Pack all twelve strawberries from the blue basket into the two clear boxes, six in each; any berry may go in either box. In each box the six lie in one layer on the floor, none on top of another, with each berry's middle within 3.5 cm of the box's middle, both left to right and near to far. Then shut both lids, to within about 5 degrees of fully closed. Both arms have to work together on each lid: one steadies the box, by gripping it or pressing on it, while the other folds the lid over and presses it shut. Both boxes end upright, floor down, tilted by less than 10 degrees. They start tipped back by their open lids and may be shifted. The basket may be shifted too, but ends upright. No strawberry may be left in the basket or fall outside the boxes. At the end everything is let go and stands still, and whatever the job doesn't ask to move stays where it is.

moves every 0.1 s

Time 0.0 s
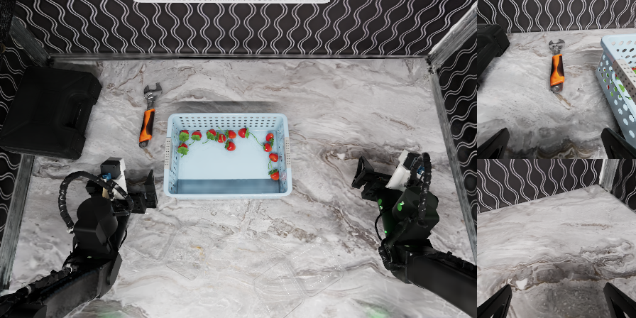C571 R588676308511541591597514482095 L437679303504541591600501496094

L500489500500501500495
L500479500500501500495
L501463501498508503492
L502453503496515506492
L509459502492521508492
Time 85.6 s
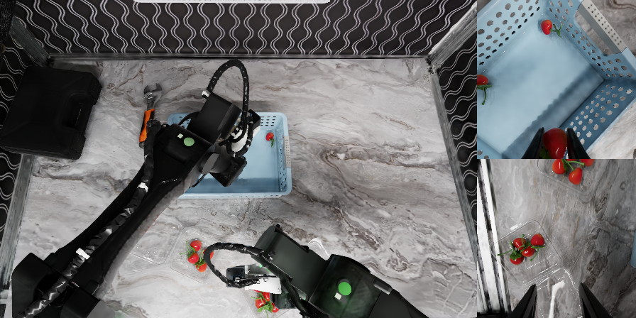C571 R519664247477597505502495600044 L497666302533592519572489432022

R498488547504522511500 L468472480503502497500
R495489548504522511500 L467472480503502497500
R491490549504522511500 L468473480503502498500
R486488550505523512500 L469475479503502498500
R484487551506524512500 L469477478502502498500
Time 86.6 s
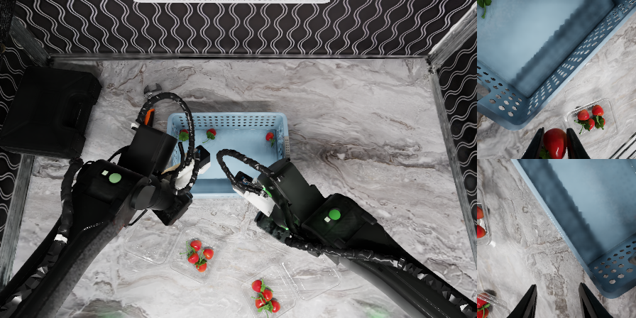C571 R515666278471593523554496584044 L472664282527596511570488430022

R472486552507525511500 L479486465500503500500
R471485552507526511500 L486487463500503500500
R472485550507526511500 L491488462500502501500
R472486549507526511500 L499490461500501501500
R472486548506526511500 L505491461500501502500
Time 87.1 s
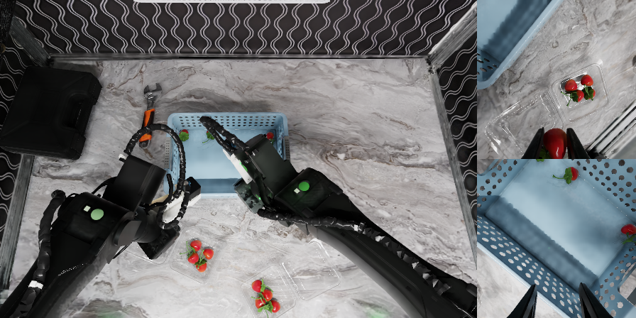C571 R505667296473590535577498563044 L466664264524597503567486427022

R471487548506526511500 L511493462500500502500
R471487547506525511500 L514494464500498502500
R471487545506525510500 L516494467500497502500
R471488542506525510500 L517494469500496501500
R480488529505518507500 L511492482501495500500
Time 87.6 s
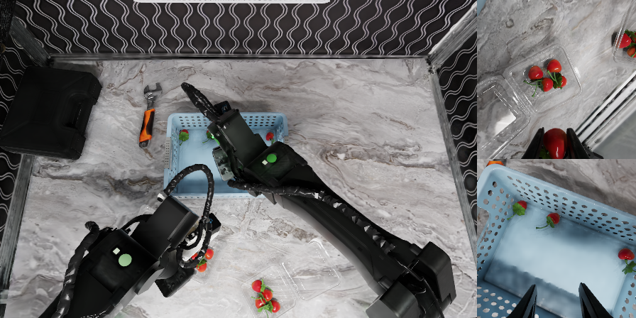C571 R495667313476586546592504540044 L473667248518598497563486424022

R484490524504517506500 L504491493502494499500
R486491522503516505500 L500489501503494498500
R484490525503516506500 L499489503504495498500
R487492518503512504500 L499489503504496497500
R491493513502511503500 L499489503504496497500
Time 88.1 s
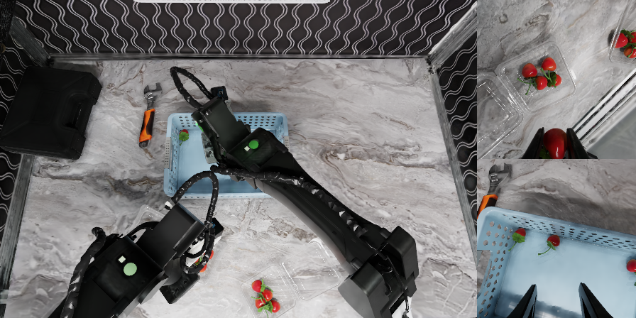C571 R490667320479584550596508526044 L474666247518598497565486426022

R491492511502510503500 L499490503503497498500
R490491512503509503500 L500494502
R491492511503508503500 L500498502
R492494510503507502500 L501498503
R492494510503507502500 L501498503
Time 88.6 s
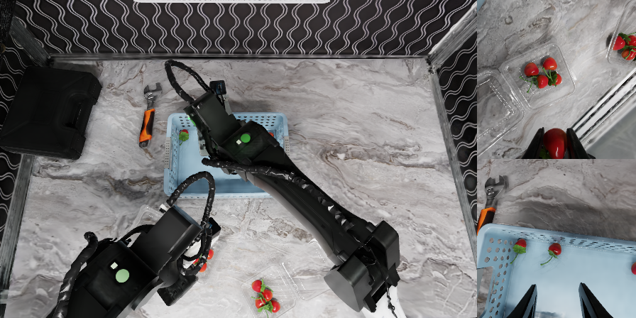C571 R488667324482584552598510517044 L474665247519598500567487427022

R491493510503507502500 L501498503
R492493508503506502500 L502498502
R494492505503505502500 L502498502
R496493502502504501500
R496492502503503501500
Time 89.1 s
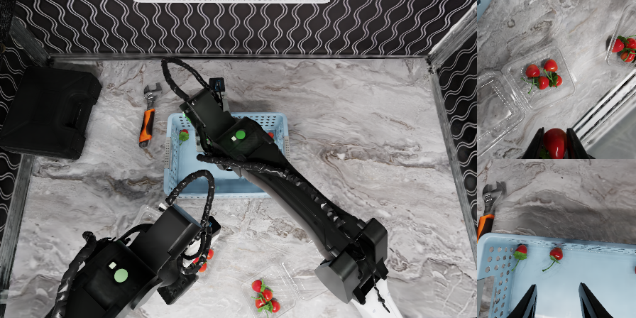C571 R487667326484584552599511512044 L474664247519598501567487427022

R495492503503502502500
R495492503503502502500
R496492503503502501500
R497494503503501501500
R499498502
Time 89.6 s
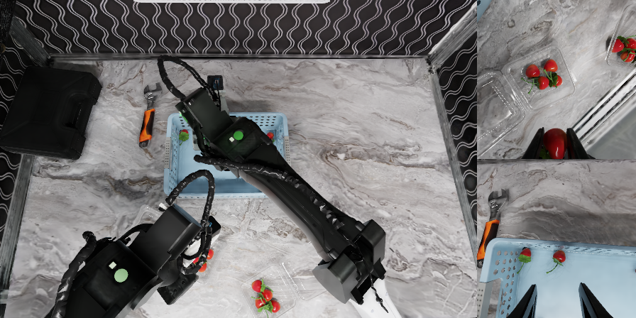C571 R486665326484582555599512511044 L474664247519598501567487427022

hold
hold
hold
hold
hold
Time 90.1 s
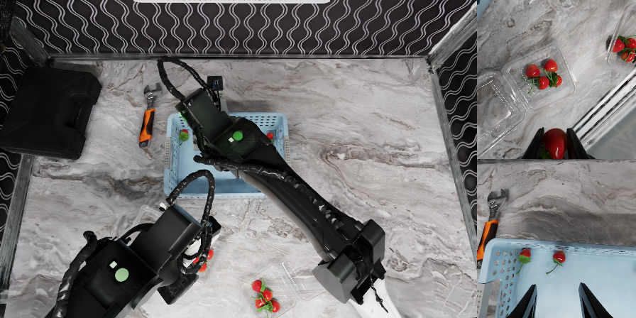C571 R486666327484582555599512511044 L474664247519598500567487427022

hold
hold
R500498500
R500498500
R498510504 L499513501
R496522509 L498527502
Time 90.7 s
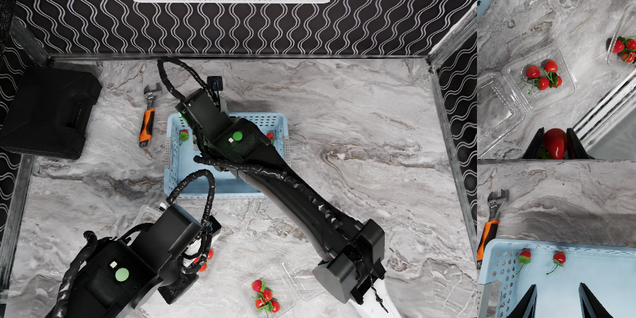C571 R485666327484582556599512511044 L474665248520598501567487427022

R495535513 L497540503
R494547515 L496547503
R496539510 L500532505
R498534510 L502528506503501497500
R499525511 L503525506503501497500
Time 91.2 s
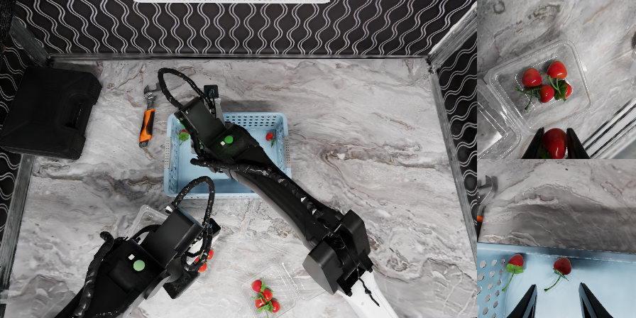C571 R483679330485582555599511511044 L473678248518598500568487427022

R498523512 L501529503
R500522509 L500522502
R500522507 L501518502
R499519506 L501515502
R499518506 L499517500
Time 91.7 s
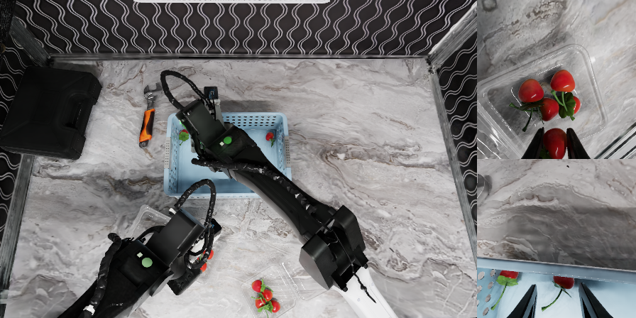C571 R482684332484581556599512511044 L474685249519598501567487427022

R500518506 L498516498
R501516506 L498515498
R500513507 L498514498
R499511507 L498514498
R499510507 L497513497
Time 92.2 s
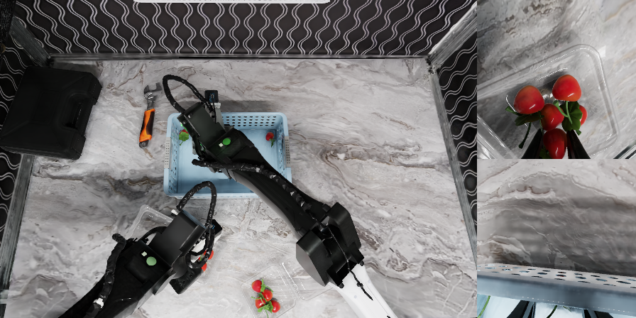C571 R482689333485582555599511510044 L474689249519598501567487427022

R498506506 L497510497
R499503506 L497508497
R499500506500499502495 L497506497499501500514
R499501505500499501495 L496506496499501500506
R499501504500499501492 L496506496
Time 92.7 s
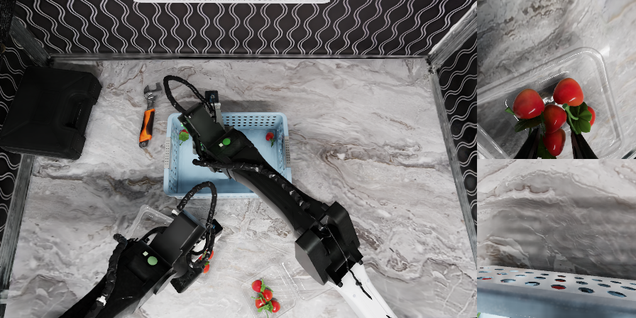C571 R482691333485582555599511510039 L474690250520598502567488427032

R498501504500499501492 L496506496
R500502502500499501492 L497504496
R500502502499500501492 L499502497
R500501500499500500492
R500501499499500500492
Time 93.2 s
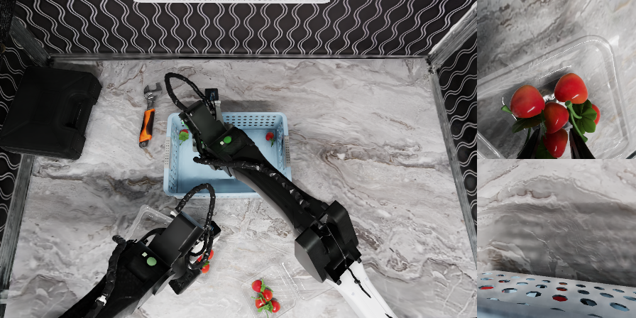C571 R482691335484581556599512511025 L473691249519598501567488427028

R500502497499500499492
R501501497499500499492
R501501497499500499495
R501502497499500499495
R501501498499500499506
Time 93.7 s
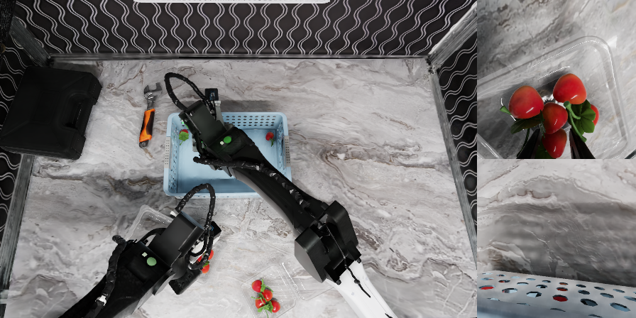C571 R482691335484581556599513511024 L473691249520598501567487427028

R502501498
R502501498
R502492495
R503482492
R505464487 L499490500
R507446482 L499480500
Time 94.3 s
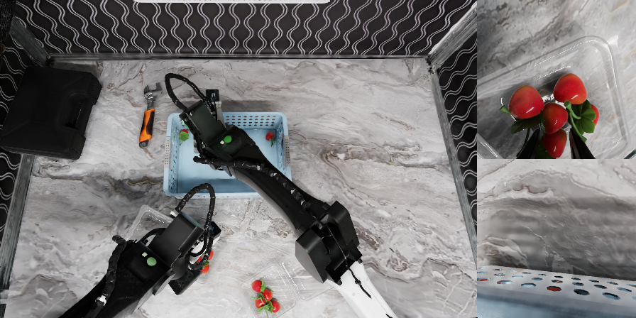C571 R483690334485583554599511511024 L473691249520598500567487427028

R506424479500498500500 L500460500500500500510
R501431485502498502500 L502463503502500499510
R500425484502496502500 L502453503502500499506
R504434479501495501500 L497448499502501499500
R510438472499493500500 L496436500505502497500
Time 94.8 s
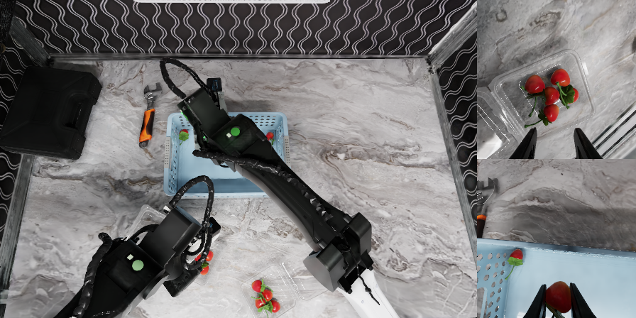C571 R486672328486585551599509512024 L473678249520598501566487426038

R518450466498493499500 L491443511508502495500
R521459464499493500500 L485458519508502496500
R524472465500493500500 L480479528505503498500
R522479469502493502500 L481490533505504498500
R520481475503493503500 L485494538506506497500
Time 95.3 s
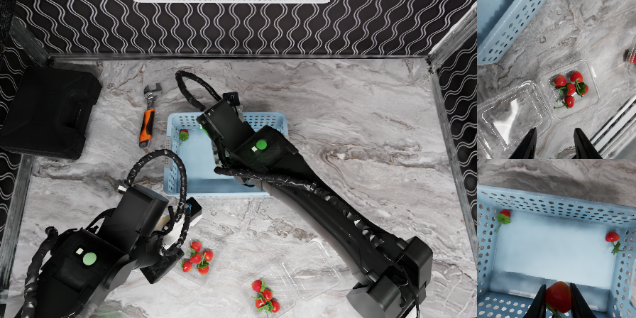C571 R499664311489590542598503519024 L466664259526596511567490426038

R519480478504494504500 L489495541508507496500
R519478479505494505500 L498493546511508494500
R522479478505494505500 L505492550513508493500
R524480478504495505500 L514492551513507493500
R524481479504495504500 L520492551513506493500
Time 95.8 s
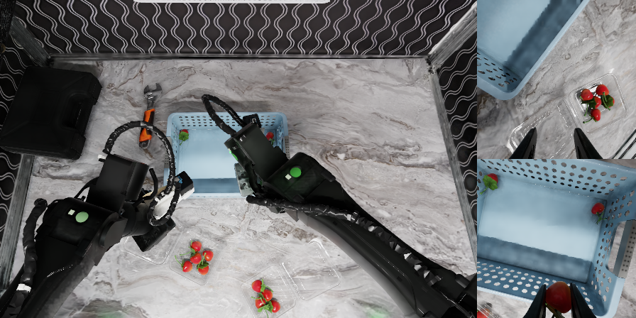C571 R511663299488592538597502526024 L464665274531594516563492422038

R524484478504494504500 L527491549513505493500
R524486476503494503500 L530491548513504493500
R524487475503494503500 L535491545512504493500
R524487475503494503500 L539491543512504493500
R523489472502494502500 L542491540511503493500
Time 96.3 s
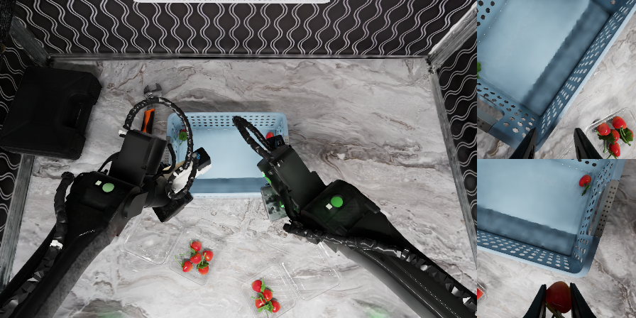C571 R523662286486593535595502531024 L473666288536590523558497419038

R521491470502494502500 L543490539511502493500
R516493466501493501500 L543490539511501493500
R513496461500493500500 L543490539511501493500
R507497458499493500500 L542491539511500493500
R501499455498493500500 L542491539511500493500
